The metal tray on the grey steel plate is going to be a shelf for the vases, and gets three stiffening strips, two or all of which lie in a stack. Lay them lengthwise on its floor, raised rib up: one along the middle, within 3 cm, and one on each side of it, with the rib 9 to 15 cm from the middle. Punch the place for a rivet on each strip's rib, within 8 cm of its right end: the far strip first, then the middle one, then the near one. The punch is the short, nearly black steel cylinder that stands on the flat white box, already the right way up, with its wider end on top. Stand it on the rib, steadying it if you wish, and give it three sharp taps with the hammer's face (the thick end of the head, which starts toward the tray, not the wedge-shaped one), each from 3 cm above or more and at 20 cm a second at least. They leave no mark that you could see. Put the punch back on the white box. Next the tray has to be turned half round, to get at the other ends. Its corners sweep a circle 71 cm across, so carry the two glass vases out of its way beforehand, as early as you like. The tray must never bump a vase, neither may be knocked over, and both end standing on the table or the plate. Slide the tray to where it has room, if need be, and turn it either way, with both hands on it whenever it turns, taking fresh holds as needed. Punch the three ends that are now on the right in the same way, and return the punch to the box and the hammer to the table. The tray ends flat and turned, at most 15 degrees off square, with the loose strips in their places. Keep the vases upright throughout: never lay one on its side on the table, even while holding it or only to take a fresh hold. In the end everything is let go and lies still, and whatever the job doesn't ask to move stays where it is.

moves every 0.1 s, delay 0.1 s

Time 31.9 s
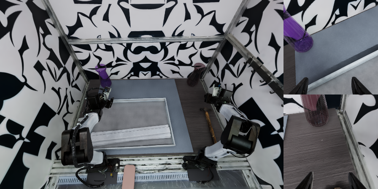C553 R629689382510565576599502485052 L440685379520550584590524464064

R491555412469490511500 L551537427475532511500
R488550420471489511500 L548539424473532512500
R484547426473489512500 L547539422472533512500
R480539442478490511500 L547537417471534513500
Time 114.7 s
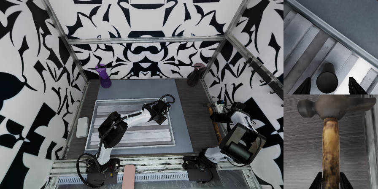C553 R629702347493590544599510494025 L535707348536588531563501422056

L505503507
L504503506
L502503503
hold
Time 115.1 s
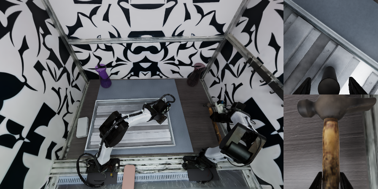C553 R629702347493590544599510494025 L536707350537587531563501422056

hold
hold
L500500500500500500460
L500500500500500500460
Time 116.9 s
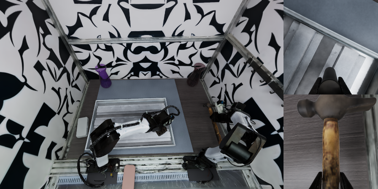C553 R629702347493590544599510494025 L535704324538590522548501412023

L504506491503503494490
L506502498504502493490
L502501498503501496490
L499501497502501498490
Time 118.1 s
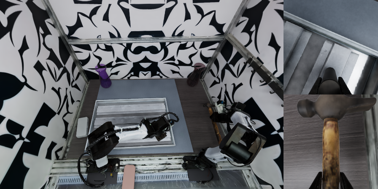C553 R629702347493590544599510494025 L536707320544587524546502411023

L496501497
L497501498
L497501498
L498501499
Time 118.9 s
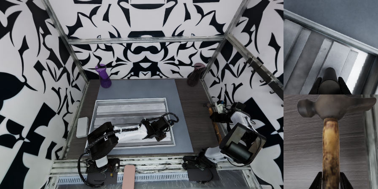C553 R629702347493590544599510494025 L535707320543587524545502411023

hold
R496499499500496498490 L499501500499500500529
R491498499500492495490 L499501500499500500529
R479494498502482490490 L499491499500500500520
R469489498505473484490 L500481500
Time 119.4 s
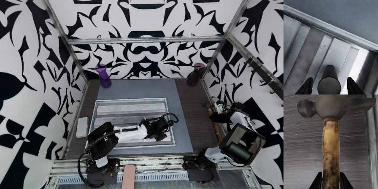C553 R628702346492590544600510498025 L534708319541588523545502411051

R461482498510466480490 L496463498502500496505
R460478498514464479490 L494447497503500493505
R460471499518463481490 L482454491505500489500
R459465501521463483490 L470469485506500487500
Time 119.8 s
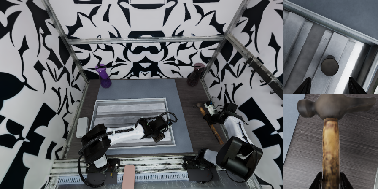C553 R613697345490586550595493531025 L530700317542588523545502411055

R456457502524462486490 L461491480506501488500
R452453501526462489490 L464500482506501488500
R451452500527462491490 L483495491506500488500
R451452499527462492490 L496489498506500488500
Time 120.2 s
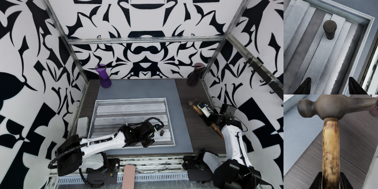C553 R600684345481574565576468557025 L513698309548584525545502411055

R452455498529463492490 L508486504505500489500
R452456498530463493490 L511489506504500492500
R454461498533464492490 L512491506503500493500
R455466500535463492490 L512492506503500494500
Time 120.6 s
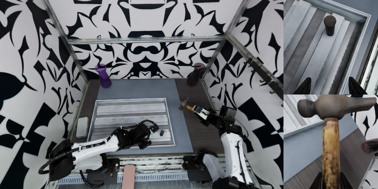C553 R586673343461558572550448569025 L511697307552581527545501411055

R457475501537464492490 L511492506503500494500
R458479502539464491490 L511493505503500494500
R460486501540464491490 L509494505502500495500
R461490501542464491490 L507496504501500497500
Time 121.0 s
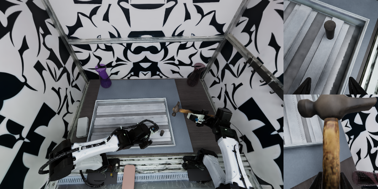C553 R573671341440541568523427565025 L512696308554579529545501411055

R464495501541465492490 L504497502
R465498500540466494490 L502499501
R467500500538467496490
R468500499537468497490
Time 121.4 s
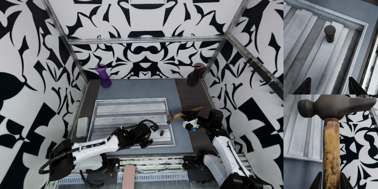C553 R562677340421527554500411546025 L514695309556578529545501411055

R470495498535470500490
R472490497533472503490
R478487496528477505490
R482485496523481505490
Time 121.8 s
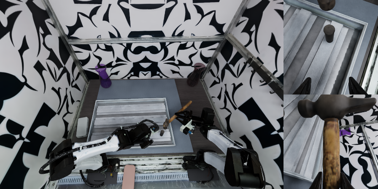C553 R554681340408517535492403525025 L514696309556578529545501410055

R488485496518486504490
R491486497514490503490
R495490499509493502490
R497493500505496502490
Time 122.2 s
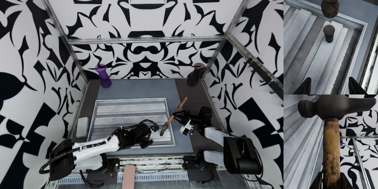C553 R550679338403509524493401509025 L514696309556578529544501410055

R498496501503498501490
R499497502
R499498502
R499499502
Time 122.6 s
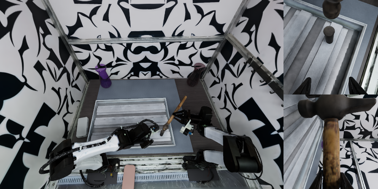C553 R550677338403507522494400505025 L514695309556577529544501410055

R499499502
R500499502
R500499502
R500499502
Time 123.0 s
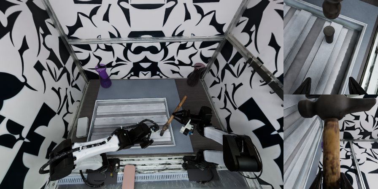C553 R549677338403507522494400505025 L514695309556578529544501410055

R500499502
R500499502
R500499502
R500499502
R500538502
R500577502
R501532499
R501459493504501500490
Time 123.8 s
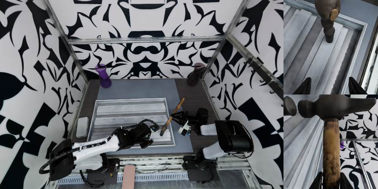C553 R549692340403508521495401515026 L514695309556578529544501410055

R500424494519500499473
R500451495511500499475
R501544497491500499475
R501605498482502499475
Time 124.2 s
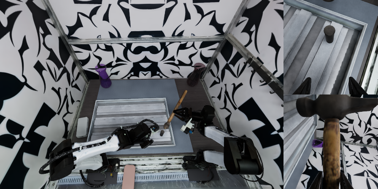C553 R549671339402503521495401491025 L514695309556578529545501410055

R501550496489502499490
R501462494
R500423498519501498474
R501450498512500499475
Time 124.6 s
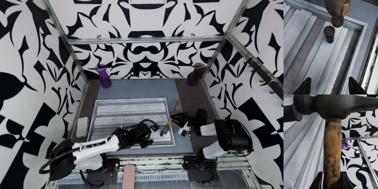C553 R549682339403507521495400506026 L514695309556578529544501410055

R501545497491500500475
R501608498481502500475
R501550495488502500490
R501459495502502499490
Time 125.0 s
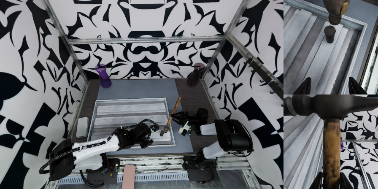C553 R549692339402508520495401515026 L514695309556578529544501410055

R501418500520501499490
R501447499513501499490
R501507496491501500490
R502531498480502500490
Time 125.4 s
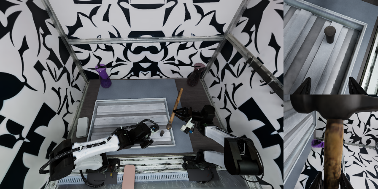C553 R549669339402503521494401486025 L514695309556578529544501410055

R502520497487502499490
R501509498495502499490
R501506499498502499490
R501502499
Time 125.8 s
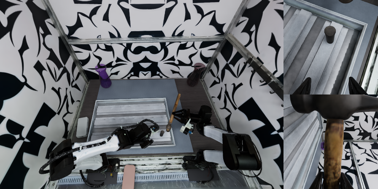C553 R549677339402507521495400506025 L514695309556578529544501410055

hold
hold
hold
hold
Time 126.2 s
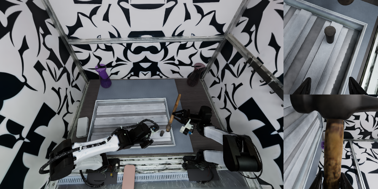C553 R549677339403507522494400505025 L514695309556578529544501410055

hold
R502501500499502500490
R504501501499504499490
R511503502497510496490
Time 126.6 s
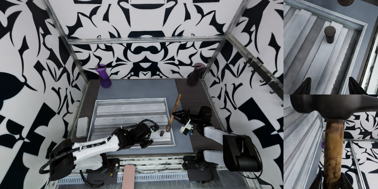C553 R549677338403507522494400505025 L514695309556578529544501410055

R517504505495516494490
R526508507490526492490
R532513509484533492490
R538517511478538494490
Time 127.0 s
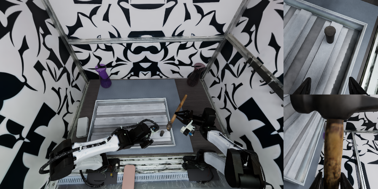C553 R554676339409513539489401507025 L514695309556578529544501410055

R542519513474540497490
R545521513469541500490
R546521512468541502490
R548519511467540504490
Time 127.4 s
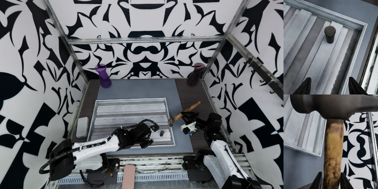C553 R566680341431528566492405531025 L514695309556578529544501410055

R550511512470540505490
R553505512472540505490
R553504511473539505490
R554506510473538506490
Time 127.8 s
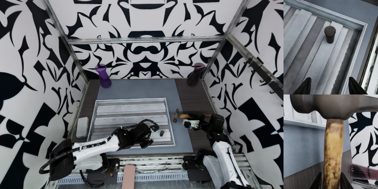C553 R580687342458551575512421560025 L514695309556578529544501410055

R555509509474538506490
R555511508474538506490
R555512507475539506490
R555508508478539506490
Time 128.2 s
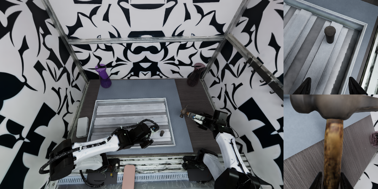C553 R596694343482573566541445573025 L514695309556578529544501410055

R556509508479540506490
R554510508480541506490
R552512507481542507490
R548511506483543508490
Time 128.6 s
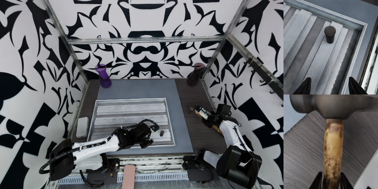C553 R612700344499588548570467563025 L514695309556578529544501410055

R545511504485545509490
R538511503488546511490
R532511502489546513490
R522510501492542514490
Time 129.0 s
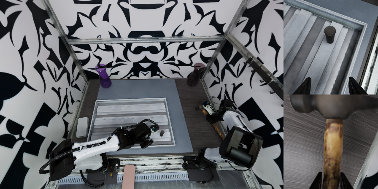C553 R624705346506595532593483532025 L514695309556578529544501410056

R515509500495539514490
R508510498497529511490
R504513498498520508490
R502517500498512505490
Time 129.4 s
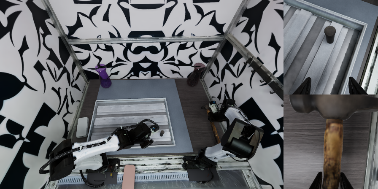C553 R629709346505597525600494500025 L514695309556578529544501410056

R501521501499507504490
R500523500499504503490
R499522499499503503490
R499514500499502502490
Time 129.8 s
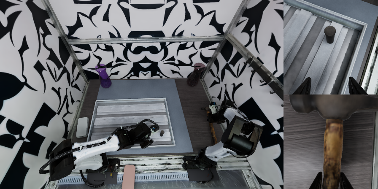C553 R629714346505597524600496494025 L514695309556578529544501410056

R500508501500502502490
R500505501
R499505499499502502490
R498505498498502503490
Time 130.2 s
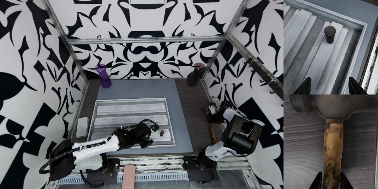C553 R630716347505597525600496494025 L514695309556578529544501410056

R498506497498502503490
R498505497498502503490
R498503498
R498501499
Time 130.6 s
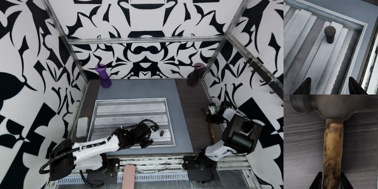C553 R630717346504597524600497493025 L514695309556578529544501410056

hold
hold
hold
hold
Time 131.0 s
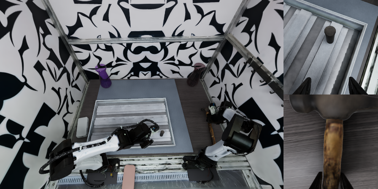C553 R629717346504597524600498492025 L514695309556578529544501410056

R500499499500500500520
R500499500500500500520
R501499500500500499518
hold
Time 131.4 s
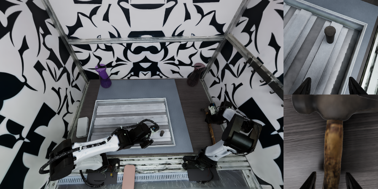C553 R629717346503597524600499492044 L514695309556578529544501410056

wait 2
R501500500502500501500
R501501500504499502500
R500502500509499506500
R497503500513498510500
R494505499514497511500
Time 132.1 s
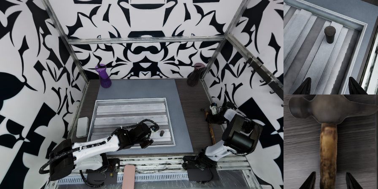C553 R631717347502596527600501490044 L514695309556578529544501410056

R492503501515495511500
R491501504513495509500
R492500504511495506500
R492500504507495504500
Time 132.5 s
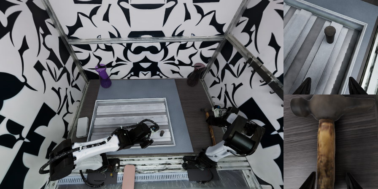C553 R631718346493592538599512490044 L514695309556578529544501410056

R492501501505496503500
R493501500503497502500
R494502498502497502500
R494503497
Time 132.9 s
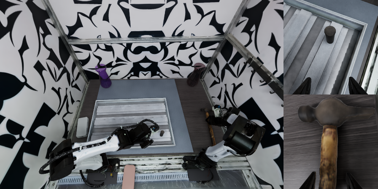C553 R631717348490589544599515492044 L514695309556578529544501410056

R495502497
R496501498
hold
hold
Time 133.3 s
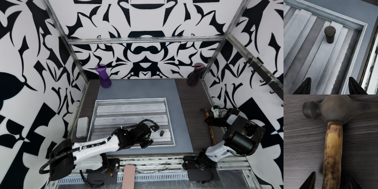C553 R629718347488589544599516495044 L514695309556578529544501410056

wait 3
R501501497499502500500
R502500495
R502500495499502500460
R502500497499502500460
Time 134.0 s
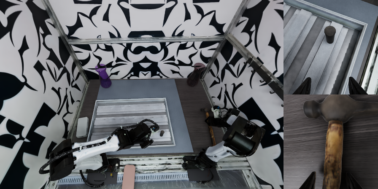C553 R629718346488589545599516495035 L514695309556578529544501410056

R501501498499501500475
R501501498499501500475
R500501498499501500475
R500492498
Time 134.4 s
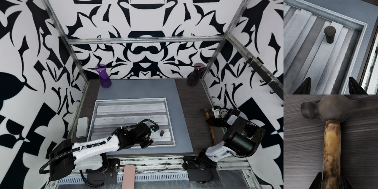C553 R629718346488589545598516494026 L514695309556578529544501410056

R500483498
R501466499
R503449502
R508447508503501497490
R508454509504500496490
